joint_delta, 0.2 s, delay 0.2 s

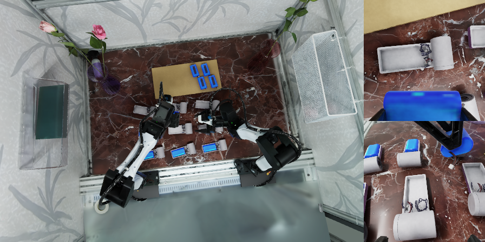R joints 28 101 32 31 -50 -26, 252 -23 71, 8 91 -40, 99 -12 -8, 74. L joints -32 86 56 -32 1 -19, 302 106 113, 39 -28 -88, -28 -94 18, 68. Camera 108 72 1103, 16 -2 -99, -11 -99 0

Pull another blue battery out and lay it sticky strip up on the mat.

R415500600390377654501 L562473470691635603487
